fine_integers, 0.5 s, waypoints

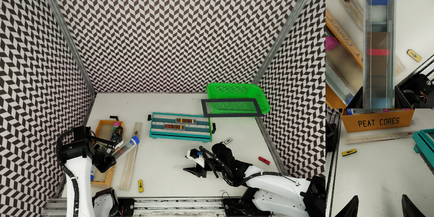R 166 -41 115, 23 85 -47, 97 -26 1, 56. L 155 301 184, 28 -24 -93, -66 -75 0, 37. Camera -129 80 883, 63 -1 -77, -1 -100 1
16606,-4117,11527,-17918,-13825,-10889,5576,15508,30066,18407,27734,-10434,5353,3663

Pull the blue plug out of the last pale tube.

16480,-4220,11231,-17948,-13866,-10788,5612,18318,22059,19958,24259,-15362,5230,2486
